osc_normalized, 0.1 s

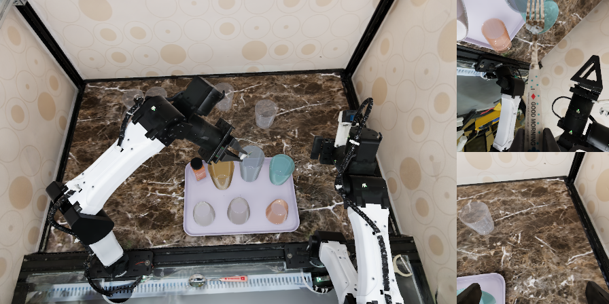R 279 -340 249, 81 -10 -57, -12 -99 0, 93. L 209 -71 322, -11 -70 -71, 65 -59 48, 16. Camera -101 -38 942, 46 -1 -89, -4 -100 -1

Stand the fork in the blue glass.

[0.000, -0.002, 0.000, 0.000, 0.000, 0.000, -0.99, 0.024, -0.012, -0.041, 0.004, 0.034, -0.011, 1.00]
